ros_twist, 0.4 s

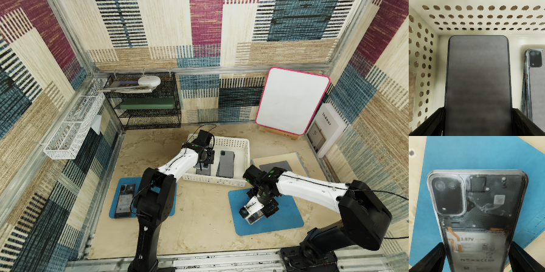R 196 -172 55, 0 -1 -100, 91 42 -1, 76. L 471 40 84, 50 -13 -85, -28 -96 -1, 76. Camera -72 88 879, 65 -7 -76, -14 -99 -2

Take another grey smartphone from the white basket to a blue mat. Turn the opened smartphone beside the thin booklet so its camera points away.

right_twist: {linear: {x: -0.007, y: -0.104, z: 0.002}, angular: {x: -0.03, y: 0.00, z: -1.58}}
right_gripper: {position: 0.060}
left_twist: {linear: {x: -0.206, y: -0.021, z: 0.028}, angular: {x: 0.08, y: -0.40, z: -0.23}}
left_gripper: {position: 0.060}
